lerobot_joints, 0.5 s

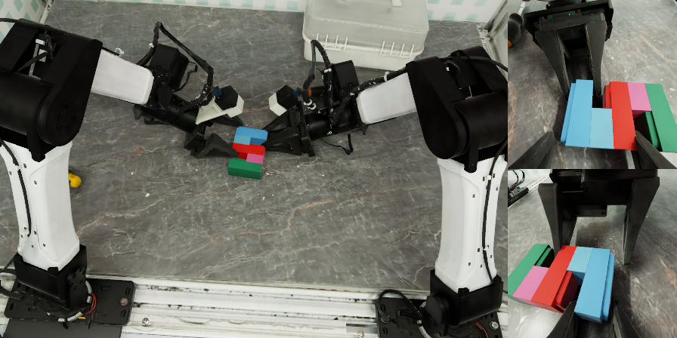R joints 21 128 68 -1 -65 -53, 338 -7 14, -14 91 -38, 99 11 -10, 31. L joints -17 117 62 -14 57 65, 330 62 24, -5 -85 -52, -100 5 1, 71. Camera -130 15 700, 50 0 -87, 6 -100 3
{"right_j1.pos": 21.4, "right_j2.pos": 127.5, "right_j3.pos": 67.6, "right_j4.pos": -1.4, "right_j5.pos": -64.7, "right_j6.pos": -52.7, "right_grip.pos": 33, "left_j1.pos": -16.7, "left_j2.pos": 117.2, "left_j3.pos": 61.9, "left_j4.pos": -14.2, "left_j5.pos": 57.0, "left_j6.pos": 65.3, "left_grip.pos": 77}

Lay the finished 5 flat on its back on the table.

{"right_j1.pos": 21.4, "right_j2.pos": 125.8, "right_j3.pos": 68.2, "right_j4.pos": -0.6, "right_j5.pos": -63.9, "right_j6.pos": -52.8, "right_grip.pos": 33, "left_j1.pos": -16.9, "left_j2.pos": 116.0, "left_j3.pos": 61.5, "left_j4.pos": -14.8, "left_j5.pos": 57.0, "left_j6.pos": 62.8, "left_grip.pos": 76}
